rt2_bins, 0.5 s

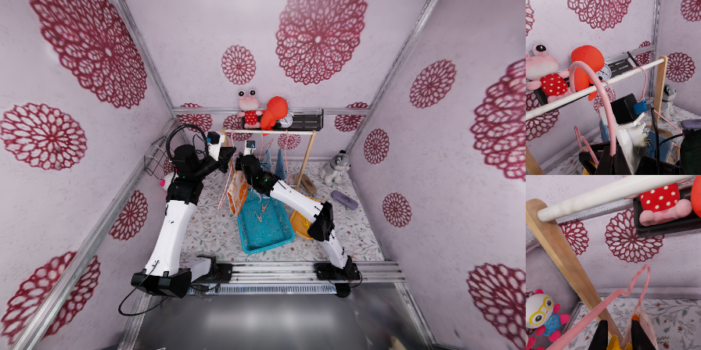R 445 153 367, 93 33 -14, 27 -91 -31, 19. L 349 171 484, 75 -66 -5, -66 -75 -9, 3. Camera -112 56 891, 63 0 -77, 0 -100 0

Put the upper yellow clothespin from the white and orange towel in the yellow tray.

0 125 111 134 162 106 155 208 129 129 128 128 128 129 255
